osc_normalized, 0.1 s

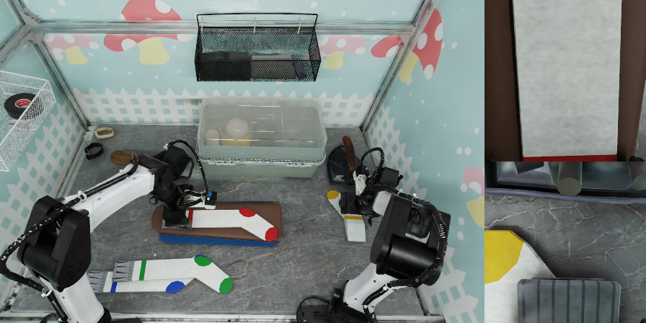R 330 -443 32, 49 -4 -87, -11 -99 -2, 76. L 289 88 91, -3 -28 -96, -100 7 2, 76. Camera -114 -30 871, 61 -6 -79, -7 -100 2

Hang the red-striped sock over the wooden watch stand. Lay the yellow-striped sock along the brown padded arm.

[-0.003, 0.001, -0.010, 0.000, 0.000, 0.000, -0.59, -0.001, 0.002, -0.009, 0.000, 0.000, 0.000, -0.61]
